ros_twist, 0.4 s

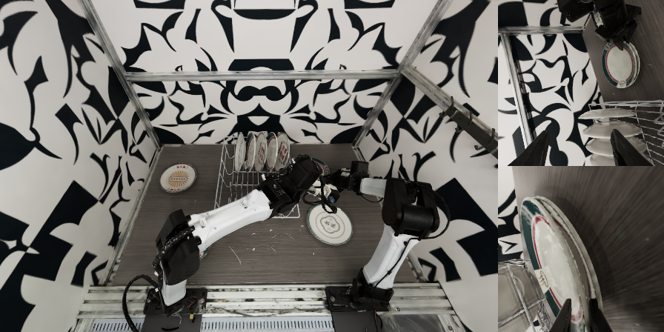R 482 -312 31, 61 44 -66, -55 -37 -75, 16. L 346 -148 278, 74 -52 -42, -32 27 -91, 59. Camera -53 68 803, 63 -1 -78, -1 -100 1

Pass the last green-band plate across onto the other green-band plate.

right_twist: {linear: {x: -0.036, y: -0.021, z: 0.061}, angular: {x: 0.00, y: 0.00, z: 0.02}}
right_gripper: {position: 0.024}
left_twist: {linear: {x: 0.000, y: 0.000, z: 0.000}, angular: {x: 0.00, y: 0.00, z: 0.00}}
left_gripper: {position: 0.060}
